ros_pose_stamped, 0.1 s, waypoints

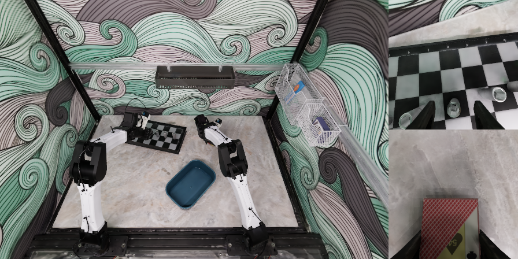R 562 -190 16, 46 -37 -81, -62 -78 1, 63. L 557 198 84, 64 -26 -72, -38 -93 0, 49. Camera -131 -64 909, 65 -1 -76, 0 -100 1
right_pose: {position: {x: 0.5619, y: -0.1898, z: 0.0164}, orientation: {x: 0.898, y: -0.312, z: 0.293, w: 0.105}}
right_gripper: {position: 0.0630}
left_pose: {position: {x: 0.5571, y: 0.1980, z: 0.0840}, orientation: {x: 0.911, y: -0.178, z: 0.364, w: 0.073}}
left_gripper: {position: 0.0486}

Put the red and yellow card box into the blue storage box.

right_pose: {position: {x: 0.5519, y: -0.1897, z: 0.0465}, orientation: {x: 0.897, y: -0.314, z: 0.292, w: 0.106}}
right_gripper: {position: 0.0574}
left_pose: {position: {x: 0.5532, y: 0.2000, z: 0.0900}, orientation: {x: 0.913, y: -0.177, z: 0.361, w: 0.071}}
left_gripper: {position: 0.0499}
